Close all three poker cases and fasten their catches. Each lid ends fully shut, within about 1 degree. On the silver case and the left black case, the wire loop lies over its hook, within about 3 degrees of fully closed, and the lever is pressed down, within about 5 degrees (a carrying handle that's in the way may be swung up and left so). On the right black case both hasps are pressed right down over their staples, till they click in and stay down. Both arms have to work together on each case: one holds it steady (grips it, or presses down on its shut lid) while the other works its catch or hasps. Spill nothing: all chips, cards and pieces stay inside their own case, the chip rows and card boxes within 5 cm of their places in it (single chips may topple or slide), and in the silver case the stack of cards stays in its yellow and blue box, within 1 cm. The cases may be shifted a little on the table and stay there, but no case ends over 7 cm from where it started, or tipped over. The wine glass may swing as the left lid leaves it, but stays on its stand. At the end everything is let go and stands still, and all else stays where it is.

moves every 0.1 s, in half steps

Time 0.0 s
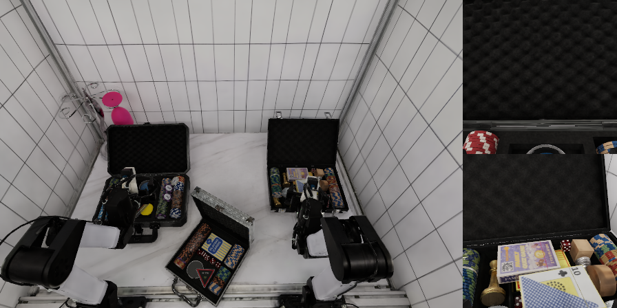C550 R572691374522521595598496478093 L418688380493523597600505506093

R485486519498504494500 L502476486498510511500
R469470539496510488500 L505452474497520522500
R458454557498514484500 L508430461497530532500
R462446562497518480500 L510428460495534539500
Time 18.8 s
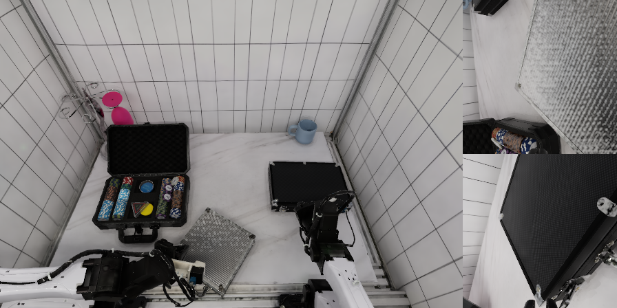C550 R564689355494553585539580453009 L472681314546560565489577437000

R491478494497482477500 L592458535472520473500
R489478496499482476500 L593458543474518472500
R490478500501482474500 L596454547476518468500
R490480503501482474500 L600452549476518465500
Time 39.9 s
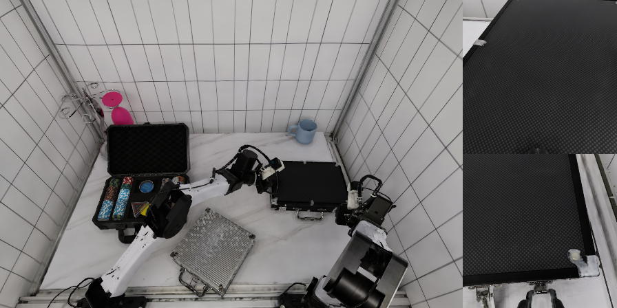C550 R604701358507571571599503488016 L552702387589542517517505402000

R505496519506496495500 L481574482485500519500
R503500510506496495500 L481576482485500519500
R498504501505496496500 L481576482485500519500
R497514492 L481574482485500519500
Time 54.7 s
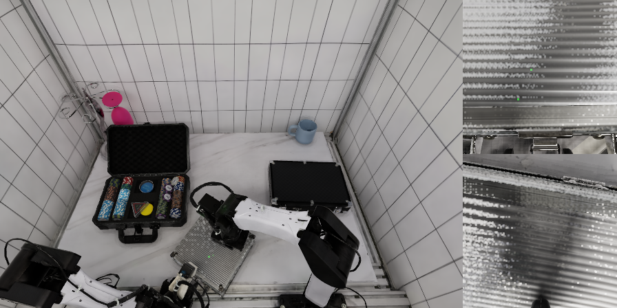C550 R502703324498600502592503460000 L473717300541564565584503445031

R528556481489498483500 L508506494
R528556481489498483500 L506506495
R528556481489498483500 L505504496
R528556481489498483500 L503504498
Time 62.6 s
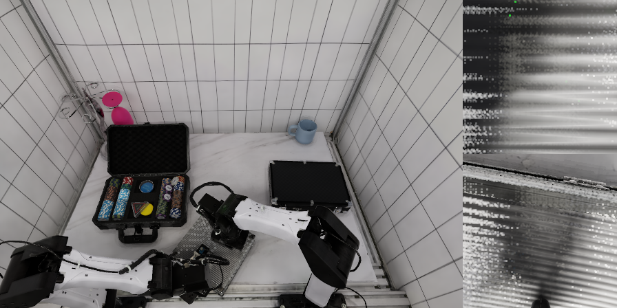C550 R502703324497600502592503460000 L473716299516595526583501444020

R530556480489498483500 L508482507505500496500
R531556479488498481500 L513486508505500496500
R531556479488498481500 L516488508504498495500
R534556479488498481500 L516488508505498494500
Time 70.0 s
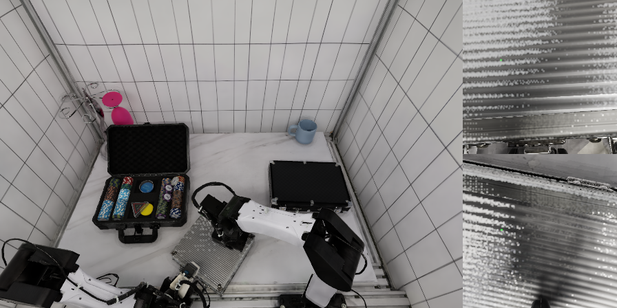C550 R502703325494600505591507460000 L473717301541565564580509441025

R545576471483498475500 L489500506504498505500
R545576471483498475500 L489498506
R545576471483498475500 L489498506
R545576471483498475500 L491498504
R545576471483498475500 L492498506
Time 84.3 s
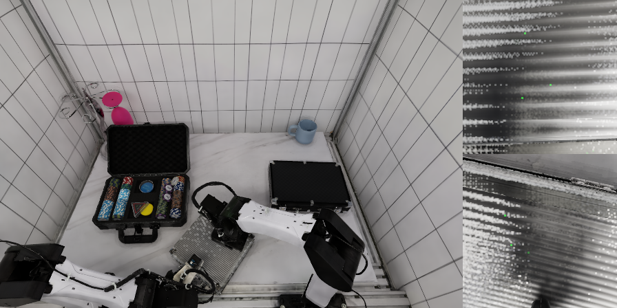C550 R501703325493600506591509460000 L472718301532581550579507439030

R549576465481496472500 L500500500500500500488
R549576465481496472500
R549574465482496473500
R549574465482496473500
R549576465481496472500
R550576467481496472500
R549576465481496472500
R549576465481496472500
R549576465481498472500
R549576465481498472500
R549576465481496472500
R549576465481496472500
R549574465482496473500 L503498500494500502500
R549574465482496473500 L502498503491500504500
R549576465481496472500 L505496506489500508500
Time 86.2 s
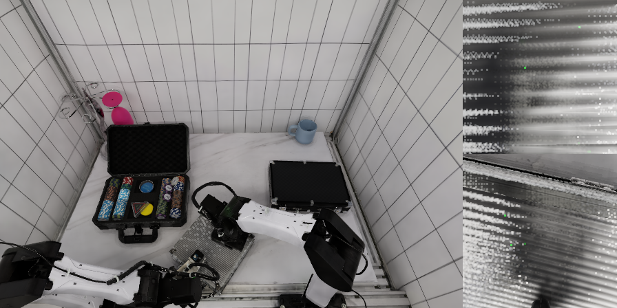C550 R501703325493600506591509460000 L471718301526588541579505439020

R549576465481496472500 L508494507490500510500
R549576465481496472500 L508494507490500510500
R549576465481496472500 L510494507489502508500
R549576465481496472500 L510494507489502508500
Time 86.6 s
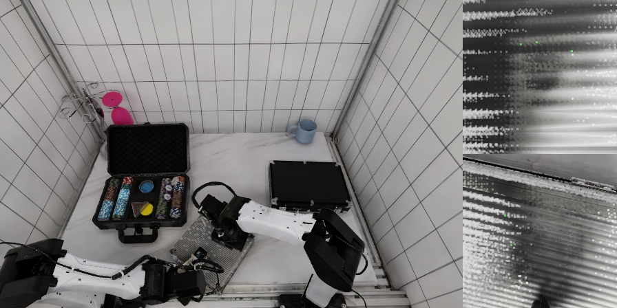C550 R501703325493600506591509460000 L471717301521592534578505438020

R549574465482496473500 L509494506489502508500
R549574465482496473500 L509494506494502505500
R549576465481496472500 L510494507
R549576465481496472500 L510496507
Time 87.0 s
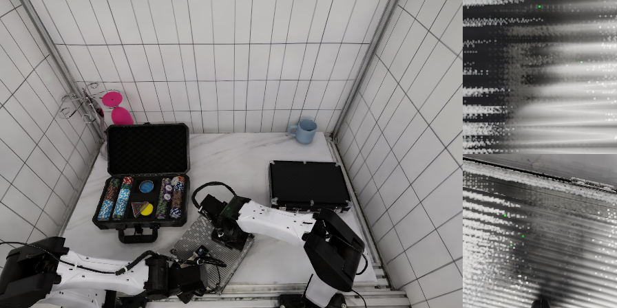C550 R501703325493600506591509460000 L471717301518594529578505438020

R549576465481496472500 L510494507
R549576465481496472500 L510496507
R549576465481496472500 L510496507
R549576465481496472500 L510494507
R549576465481496472500 L510494507
R549576465481496472500 L512492509506500498500
R549574465482496473500 L516490511508500497500
R549574465482496473500 L517490512509500496500
R549576465481496472500 L518488514509500496500
R549576465481496472500 L518488514509500496500
R549576465481496472500 L518488514509500496500
R549576465481496472500 L518488514509500496500
R549576465481496472500 L518488514509500496500
R549576465481496472500 L518488514509500496500
R549576465481496472500 L516488515509500496500
R549576465481496472500 L516488515509500496500
R547576466482496473500 L516488515509500496500
R549574465482496473500 L519484515511500494500
R549576465481496472500 L522482519512500493500
R549576465481496472500 L522480519512500493500
R549576465481496472500 L522478519512498493500
R549576465481496472500 L522478519512498493500
R549576465481496472500 L522476519512498493500
R549576465481496472500 L522474519513500490500
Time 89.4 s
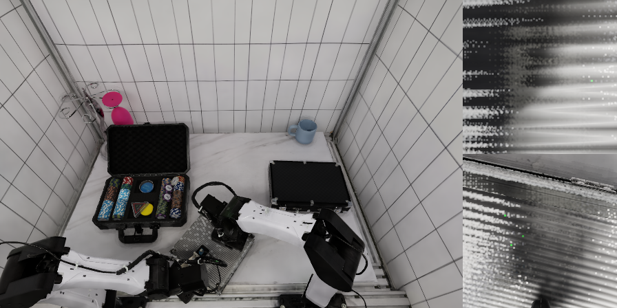C550 R501703325493600506591509460000 L471717301517594529578505438020

R549574465482496473500 L522472519513498490500
R549576465481496472500 L522472519513498490500
R550576467481496472500 L522470519513498490500
R549576465481496472500 L522468519513500490500
R549576465481496472500 L522466519514498489500
R549576465481498472500 L522466519514498489500
R549576465481496472500 L523464520514498489500
R549574465482496473500 L523464520514498489500
R549574465482496473500 L523464520514498489500
R549576465481496472500 L523464520514498489500
R549576465481496472500 L523464520514498489500
R549576465481496472500 L522464519514498489500
R549576465481496472500 L522466519513498490500
R549576465481496472500 L522466519513498490500
R549576465481496472500 L522470519512498489500
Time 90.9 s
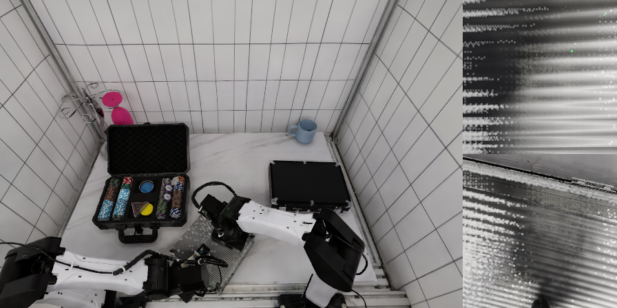C550 R501703325493600506591509459000 L472713302519593533578506437019

R549576465481496472500 L512488513507498492500
R552582463480496470500 L512508509
R551580461479496473500 L509514506
R551576464479496473500 L508514504
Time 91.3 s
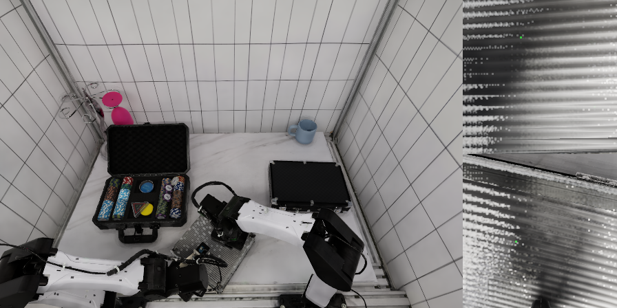C550 R501703326493600506591509459000 L473711303520592535578507437019

R552576463479496473500 L508514504
R551576461479496473500 L508514504
R551576461479496473500 L500510493499500496531
R552576463479496473500 L493504480500500493531
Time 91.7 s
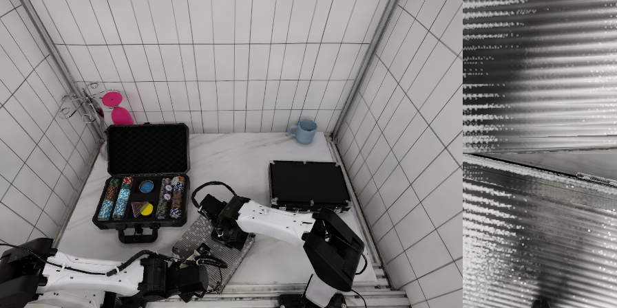C550 R501703326493600507591509459000 L474711302521591535577506437032

R552576463479496473500 L482502473504496495518
R551576461479496473500 L467508467504494499500
R551576461478496471500 L457520460512486503500
R551576461478496471500 L443530455517476509500
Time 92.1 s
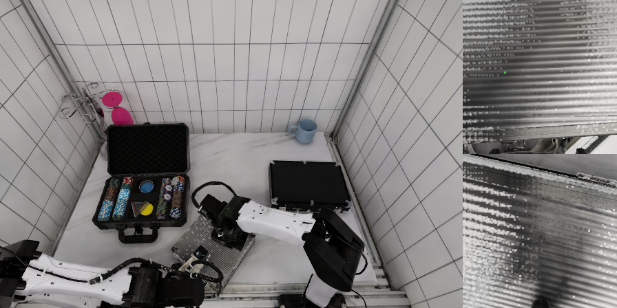C550 R501703326493600507591509459000 L478702298535582545578501437049

R551576461478496471500 L433542455522468516500
R549576462479496473500 L427548467526462521500
R549576462479496473500 L433548481531458527500
R549576462479496473500 L436544488534456532500
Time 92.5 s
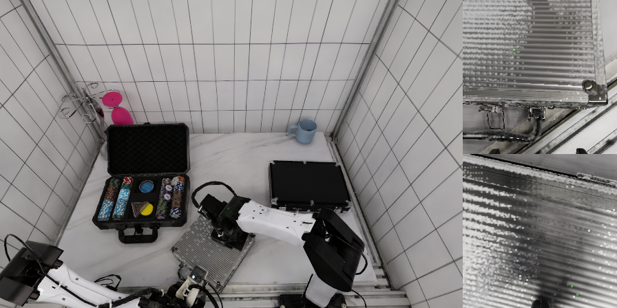C550 R501703326493600507591509459000 L479702290533575558584505446049

R551576461478496471500 L439544496536456538500
R551576461478496471500 L434544502539458541500
R551576461479496473500 L422540514529466538500
R549576462479496473500 L416536519528470544500
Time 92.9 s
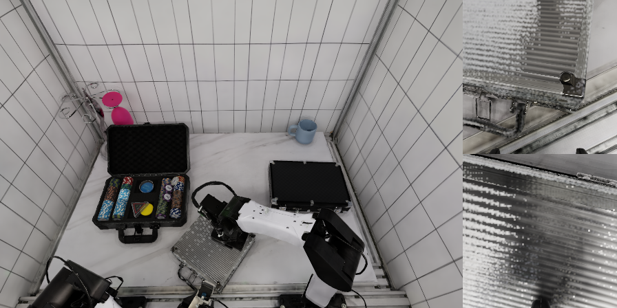C550 R501703326493600507591509459000 L483705286520565574591514462049

R551576461479496473500 L416532521526472548500
R551576461478496471500 L422534517527472552500
R551576461478496471500 L418536517527474555500
R551576461478496471500 L412532519528474559500
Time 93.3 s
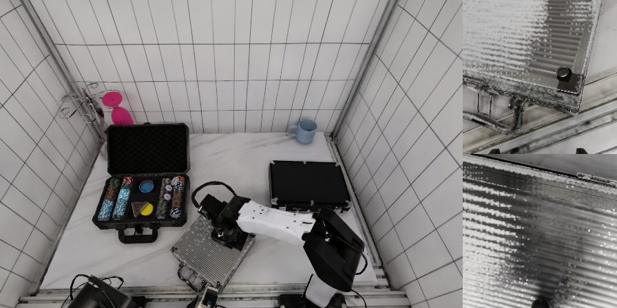C550 R501703326493600507591509459000 L485708284510559580593522472049

R549576462479496473500 L412528519527476562500
R549576462479496473500 L411522522525478559500
R549576462479496473500 L409514522518482554500
R551576461478496471500 L405508524515484549500
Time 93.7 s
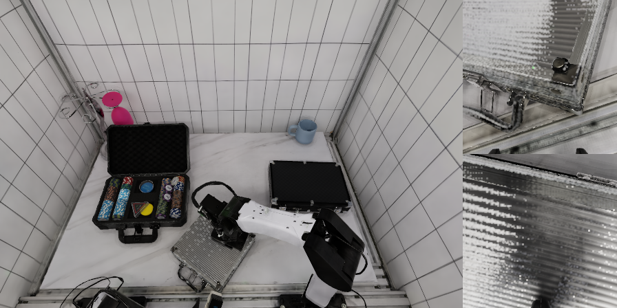C550 R501703326493600507591509459000 L485710284503554584593530478049

R551576461478496471500 L410508523512486546500
R551576461478496471500 L411510522511486544500
R549576462479496473500 L413510521509486546500
R549576462479496473500 L417510520508486544500
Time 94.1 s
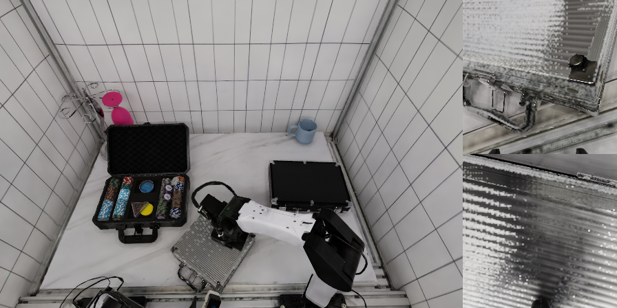C550 R501703326493600507591509459000 L481711286498551586591536481049

R549576462479496473500 L431504515505488536500
R551576461478496471500 L450496508502490526500
R551576461478496471500 L466490505502494519500
R551576461478496471500 L480492503501496512500
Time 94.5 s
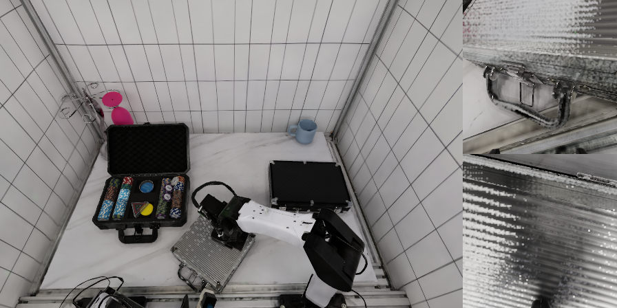C550 R501703326493600507591509459000 L475712287488550586587546485049

R549576462479496473500 L490494503500498507500
R549576462479496473500 L496496501
R549576462479496473500
R551576461478496471500
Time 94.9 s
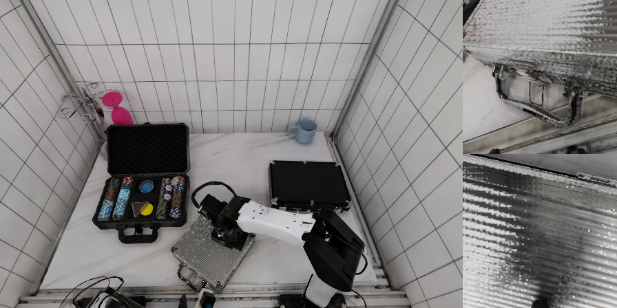C550 R501703326493600507591509459000 L473711287486549586586549486049

R551576461478496471500
R551576461478496471500
R549576462479496473500
R549576462479496473500
R549576462479496473500
R551576461478496471500
R551576461478496471500
R551576461478496471500
R549576462479496473500
R549576462479496473500
R549576462479496473500
R551576461478496471500 L508500504497508512500
R551576461478496471500 L516500508492514526500
R551576461478496471500 L520500510491518537500
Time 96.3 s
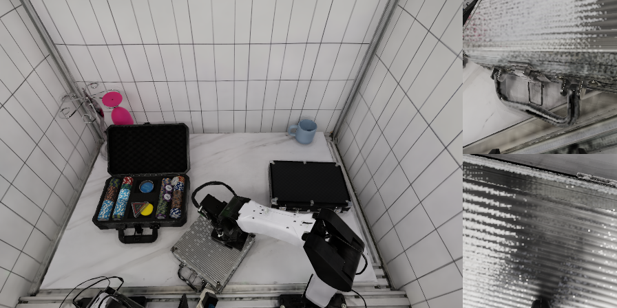C550 R501703326493600507591509459000 L474711287486549586581555482049

R549576462479496473500 L524500512487522542500
R549576462479496473500 L528500514487522545500
R549576462479496473500 L527500512486524548500
R551576461478496471500 L526504515490518533500
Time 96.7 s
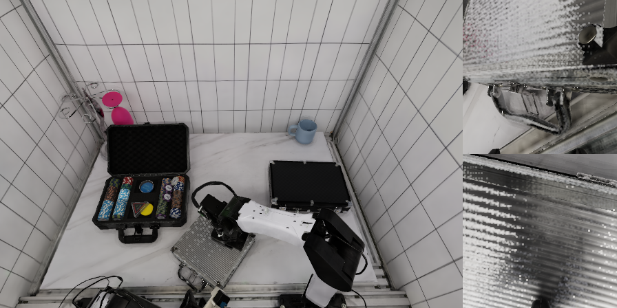C550 R501703326493600507591509459000 L476711289483552584565570470049

R551576461478496471500 L522508516496512521500
R551576461478496471500 L518512517498506511500
R549576462479496473500 L518514517
R549576462479496473500 L516514518
